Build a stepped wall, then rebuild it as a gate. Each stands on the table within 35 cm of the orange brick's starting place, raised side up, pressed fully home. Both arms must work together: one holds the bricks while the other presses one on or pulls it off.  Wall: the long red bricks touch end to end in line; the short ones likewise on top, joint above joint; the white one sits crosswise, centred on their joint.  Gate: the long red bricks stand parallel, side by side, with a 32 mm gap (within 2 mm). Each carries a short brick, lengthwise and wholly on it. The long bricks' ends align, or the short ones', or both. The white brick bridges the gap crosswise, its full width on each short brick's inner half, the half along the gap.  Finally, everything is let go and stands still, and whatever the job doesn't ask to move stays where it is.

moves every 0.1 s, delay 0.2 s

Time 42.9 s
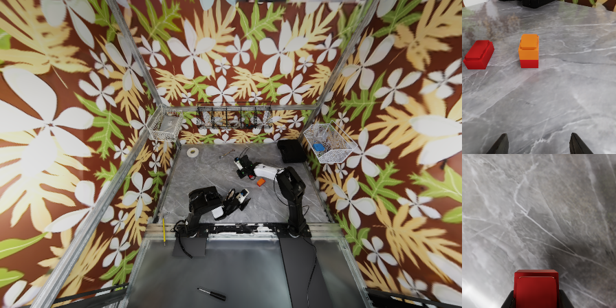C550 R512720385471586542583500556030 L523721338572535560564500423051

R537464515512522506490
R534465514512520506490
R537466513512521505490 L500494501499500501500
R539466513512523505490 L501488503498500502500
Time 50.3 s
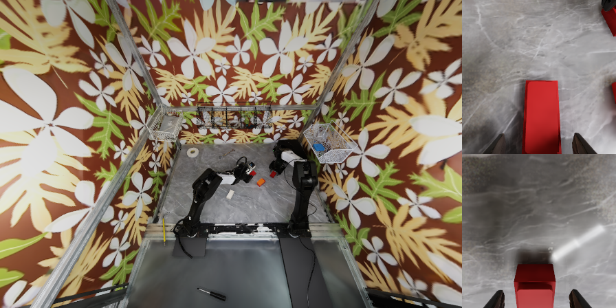C550 R580727387499600501577501436052 L532726383557567547565500424055

R498512495 L508508503
R498511495 L508506502
R498511494497499499500 L507505501
R498511493497499499500 L505505500
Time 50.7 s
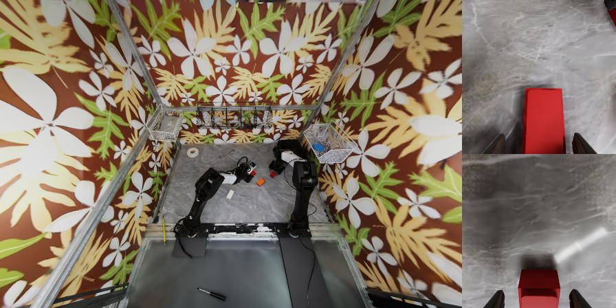C550 R580727388499600502577502436052 L533728385557567547565500424055

R498511493497499499460 L504506500
R499510493497499499460 L504505500
R499508496498500499464 L503505500
R500508495498500499470 L502503499
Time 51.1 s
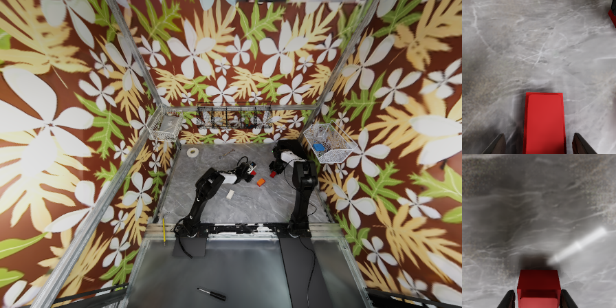C550 R579728387499600502577502436033 L534728385557567548565500424055

R500507496498500499470
R500507496498500500470
R500507495
R500507496
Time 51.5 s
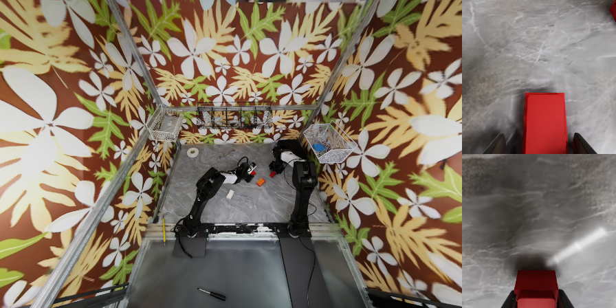C550 R579728387499600502577502436030 L534729385557568547564500423055

R500507496 L500500499500500500460
R500507496 L500500500500500500460
R500507496 L500501500500500500463
R500507496 L500500500500500500470
R500507496 L500500500500500500470
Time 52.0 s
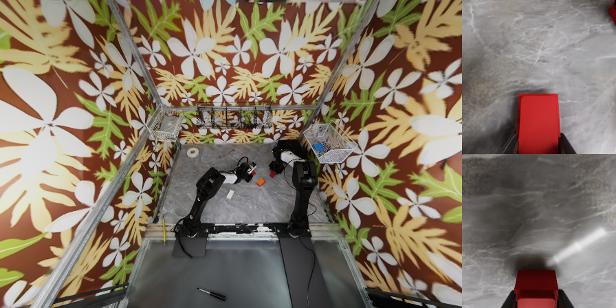C550 R579728387499600502577502436030 L534729385557568547564500423031

R500507496 L500500500500500500470
R500500495498501500490
R499492494498502500490
R498478493498504500490
R497463492498505500490
R496456493498506500490
R494444498502507500490 L500493499
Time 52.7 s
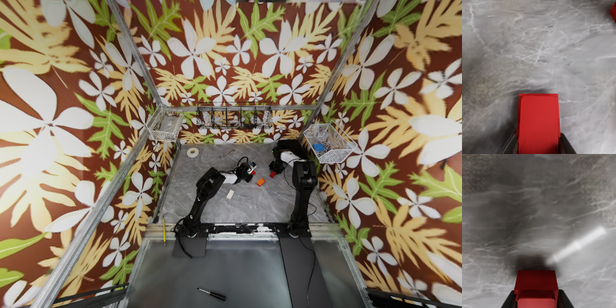C550 R579727384500600498577499436030 L534729385557568547564500423031

R492437497504508500490 L500486498
R493440494504508500490 L500484498
R488447488505508500490 L500470496
R483457482504508500490 L500455495
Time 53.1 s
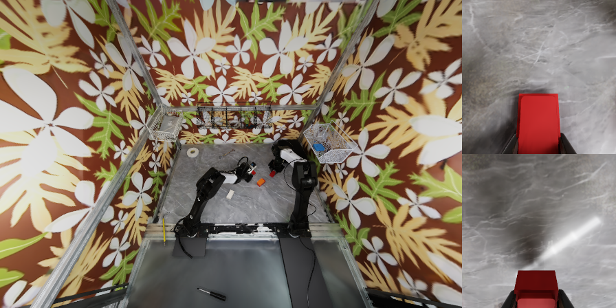C550 R576718383500600496574497433030 L534729385557568547564500423031

R480464479504508500490 L500445494
R482470479503509500490 L501437488
R487475482503510500490 L500438480
R494477488504510500490 L498454478
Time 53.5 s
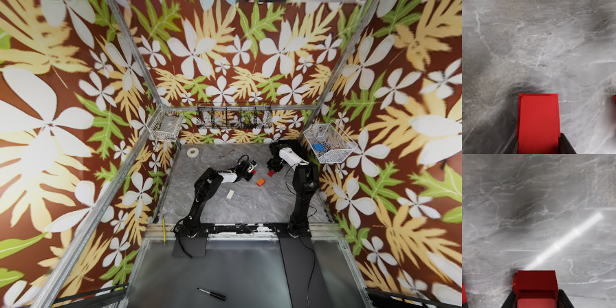C550 R569711378500600496571498430030 L534719385557568547564500423031

R498479494504508501490 L495470468
R501479498504506501490 L492484460498497501490
R502480500505504501490 L489493455498497502490
R502480500505503501490 L490493453499496502490
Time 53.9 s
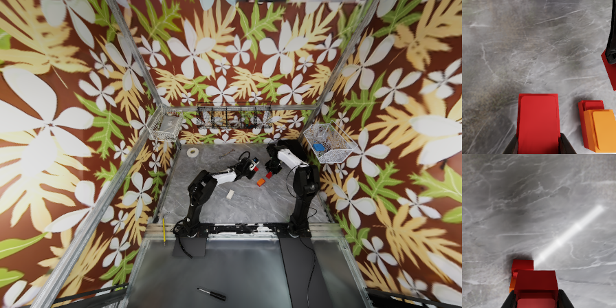C550 R567710375500600496568497426030 L536708379559566547562500422031

R502480500505503501490 L490490455500496500490
R502479501505503501490 L489488457501495499490
R502481501504503501490 L490492458502495498490
R501488501502502500490 L491496460502494498490
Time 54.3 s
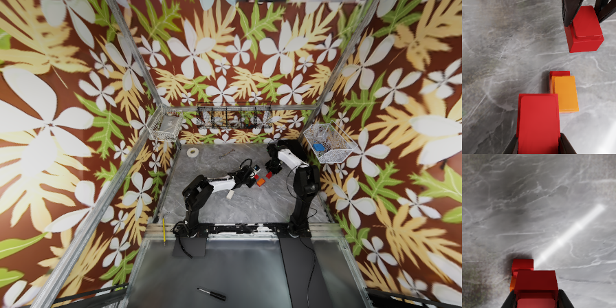C550 R567708375500600497566498425030 L534710361557569543561499421031

R501494502 L492498468502494498490
R501498503 L492509478502494498490
R501499503 L493518486503494497490
R500500502 L493520491503494497490
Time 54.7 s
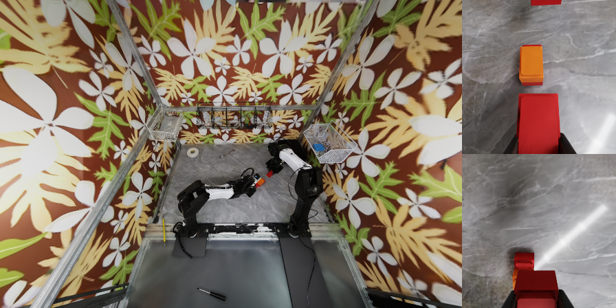C550 R567705374499600499565500424030 L534712349557570543561499421031

L495521493503495497490
L497521496502496498490
R501502501 L497522498502496498490
R501503500 L497522500502496499490
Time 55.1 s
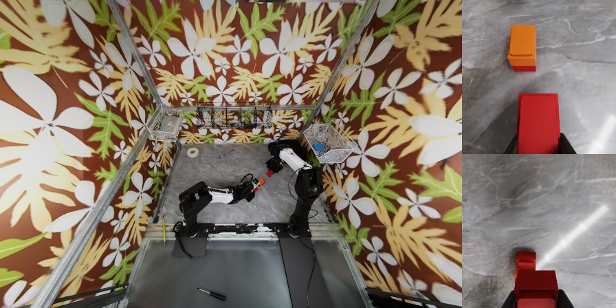C550 R567705375499600500565500424030 L532719345557569545563500422031

R500502500 L497516500502497499490
R500502500 L496511500501497499490
R500502500 L496506500501497499490
R500502500 L496504500501497499490
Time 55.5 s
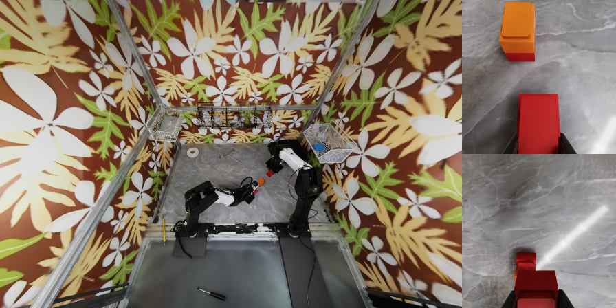C550 R567705375500600500565500424030 L533726345557568546563500423031

R500502500 L494505499501497500523
R500502500 L493505498500497501523
R500502500 L493505498500497501521
R500502500 L492506498500497502500
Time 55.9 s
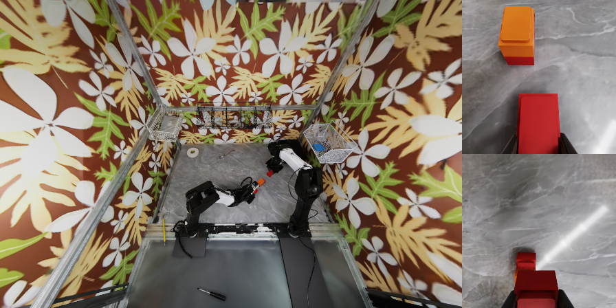C550 R567705375500600500565500424030 L533726346558566547563499423051

R500502500 L490505496505497496500
R500502500 L488504494509498491500
L489500492511499488500
L495492496512499486500
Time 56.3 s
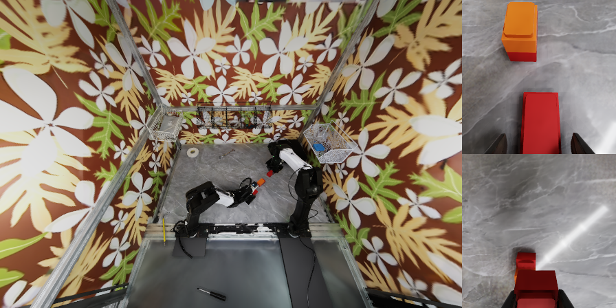C550 R567705375500600500565500424030 L530728344558565549565500424053

L499486499512499486500
L499486499511499488500
L499486499509499490500
L499486499511500488500
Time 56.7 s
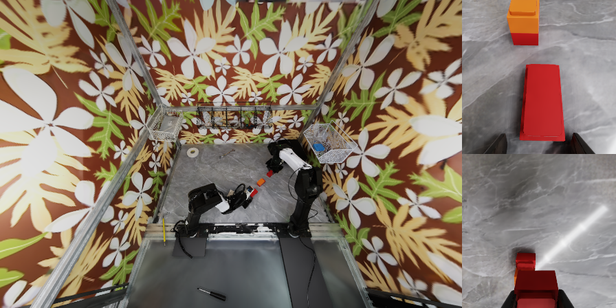C550 R567705375500600499565500424030 L527730341563555554565499424053

L498488498513500485500
L497490499513500486500
L500487500510500489500
L502485501506500493500
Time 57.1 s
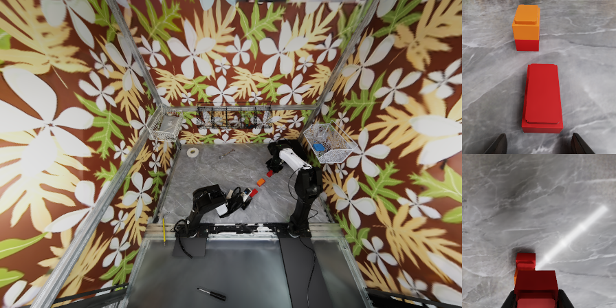C550 R567705375500600499565500424030 L526729340568544558565499424053

L503486502505500495500
L502490501503500497500
L501493500
L500497499
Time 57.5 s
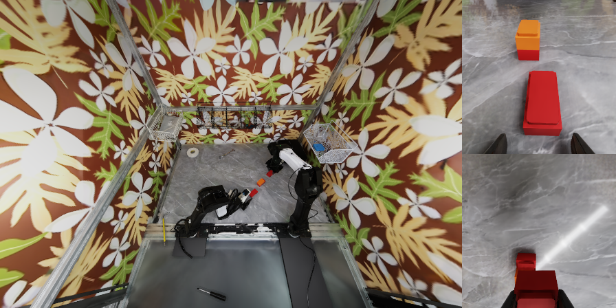C550 R567705375500600500565500424030 L526727340571536561565499424053

hold
hold
hold
hold
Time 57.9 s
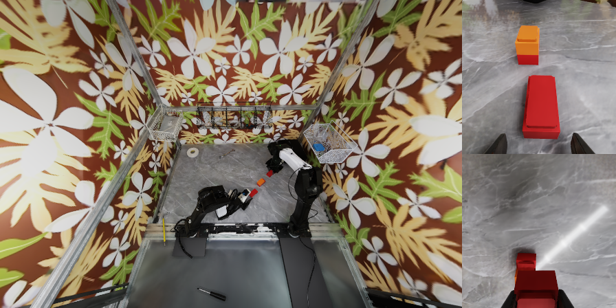C550 R567705375500600500565500424030 L526726340571535561565499424053

hold
R494501495 L504501502500501500500
R489501489 L507503505500503500500
R478501480 L509504505
R469497474 L509505506
R468491475503502501490 L507508504
R468488476505503502490 L505509504
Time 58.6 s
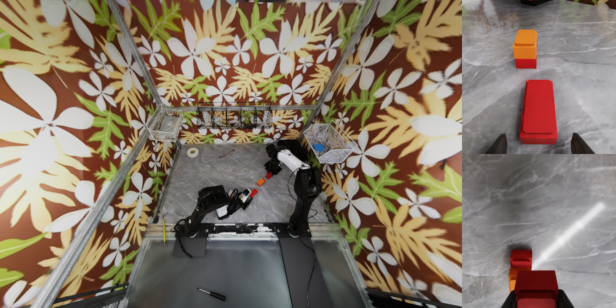C550 R562709369501600495566495425030 L528726341573533560564500423053

R469489475506504502490 L504508504
R470493475505504502490 L504507504
R470501476504504502490 L503507504
R474506481504505502490 L502507504
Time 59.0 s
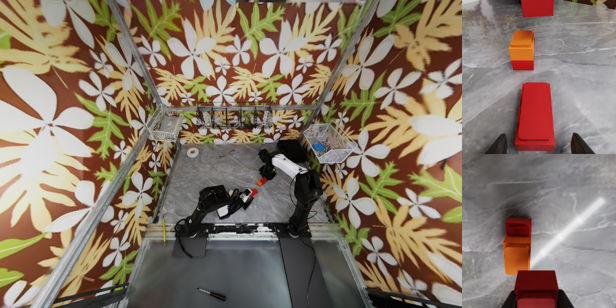C550 R553709362501600496567496426030 L529726341573533560564500423053

R478509484504505502490 L501508503
R483504491504504502490 L501508503
R486501495505504503490 L501507503
R488500497505503503490 L501504501
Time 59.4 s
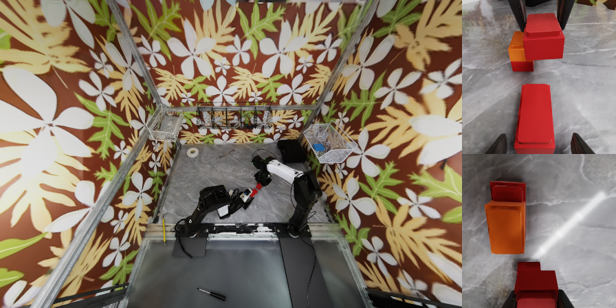C550 R545714353502600495565495425030 L529727341573534560563500423053

R490501495504502502490 L500502500
R490500495503502502490 L500502499500500501460
R491499497504502502490 L499502500500500501460
R492499497503501502490 L499502500500500501465
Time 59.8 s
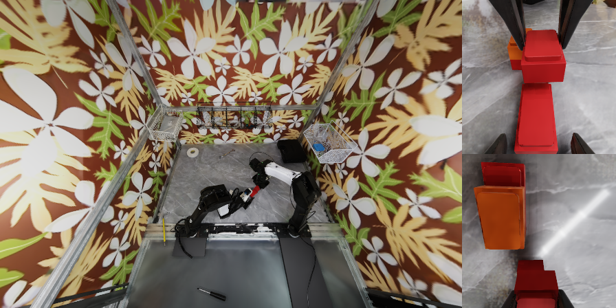C550 R543717352501600497564497423030 L530727342573534559563499422035

R495498498503501502490 L499502500500500501470
R494498498503501502490 L499502500500500501470
R494499497 L499502500500500501470
R494498496
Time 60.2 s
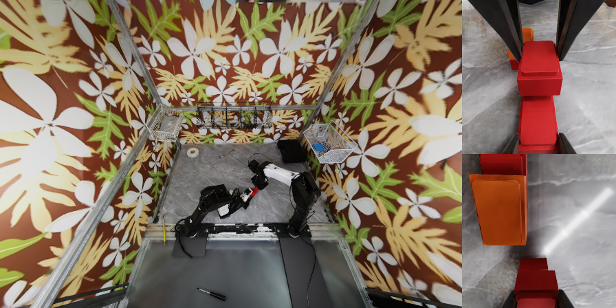C550 R541718351501600498564498423030 L530727342573534559563500422031

R495497497
R496496499
R497495499
R498495499
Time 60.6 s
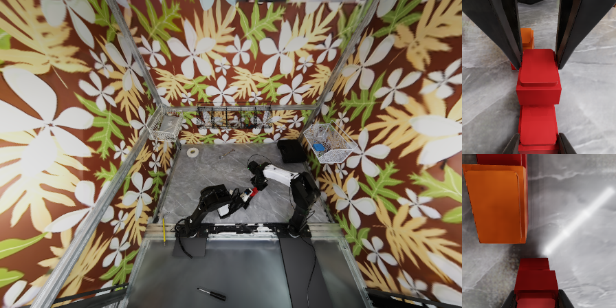C550 R540720351500600499563499423030 L530727342573534559563500422031

R498495498
R498495498
R498494498
R499494499
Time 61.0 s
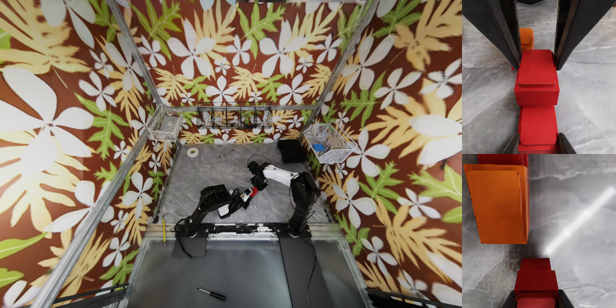C550 R540720351500600499563499422030 L530727342573534559563500422031

R500495500
R500497500
hold
hold
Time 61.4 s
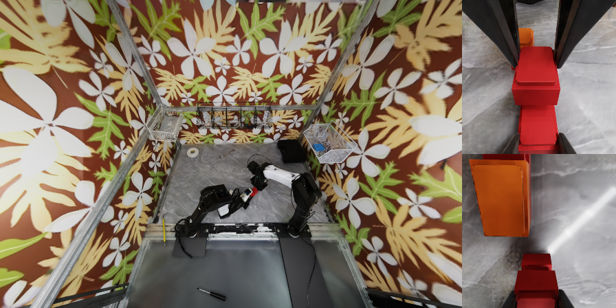C550 R540718351499600500563501422030 L530727342573534559563500422031

hold
R499502498
R498504498499499499490
R498505497
R498506498500498499490
R499507498
R499507499
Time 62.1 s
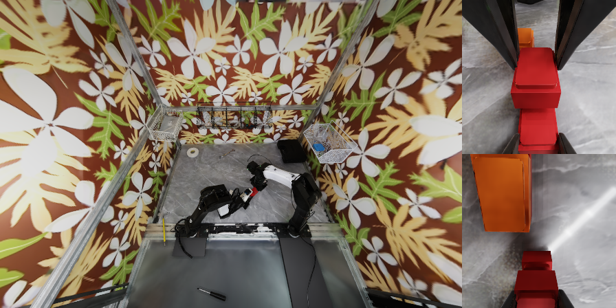C550 R539718350499600500564501423030 L530727342573534559563500422031

R499505501
R498504502
R498503502
R499503502
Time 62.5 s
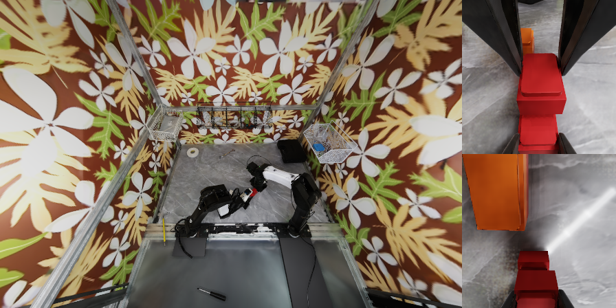C550 R539719349500600500564500423030 L530727342573534559563500422031

R499503502
R499503502
R500503501
R500503501
R500503500
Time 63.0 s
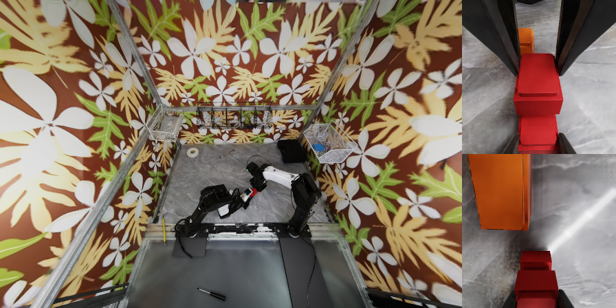C550 R539719350499600501564501424030 L530727342573534559563500422031

R500503500
R500502500
hold
hold
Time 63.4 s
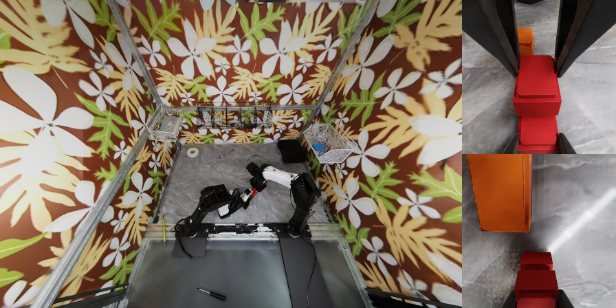C550 R539720350500600500564500424030 L530727342573534559563500422031

hold
R499501500
R499503499
R499504499
R499505498
R500505497
R500505497
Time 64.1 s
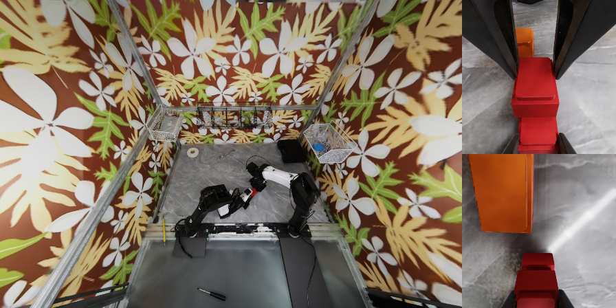C550 R538720350499600501565501424030 L530727342573534559563500422031

R501505496
R502506496498500499490
R502506496498499499490
R501504497499497499490
